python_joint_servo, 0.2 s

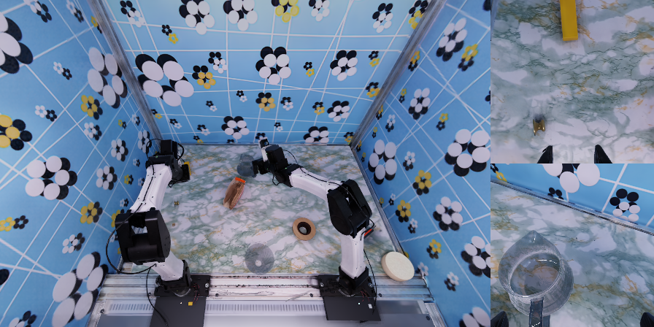R joints 33 118 87 -4 9 5, 505 -10 147, 77 31 -56, 38 -92 2, 93. L joints 7 93 79 -51 -1 -5, 384 352 173, 41 8 -91, 20 -98 1, 30. Camera -113 70 895, 62 0 -78, 0 -100 0
right.servo_j([0.583, 2.063, 1.519, -0.062, 0.155, 0.087])
right.gripper.move(0.093)
left.servo_j([0.118, 1.615, 1.386, -0.898, -0.023, -0.084])
left.gripper.move(0.030)

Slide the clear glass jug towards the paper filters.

right.servo_j([0.620, 2.201, 1.788, -0.263, 0.106, 0.073])
left.servo_j([0.112, 1.573, 1.382, -0.937, -0.015, -0.065])
